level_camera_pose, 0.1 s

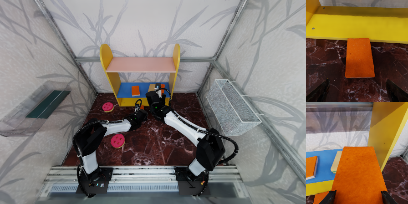R 40 503 493, 16 27 95, 99 -1 -17, 56. L -121 728 466, -8 59 80, 100 0 10, 87. Camera 799, 0 77 64, 100 0 0
R510626373516527595599499483056 L470682366492559580600500510087

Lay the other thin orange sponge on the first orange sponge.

R510626373516527595599499483038 L471683370494558581600498508088
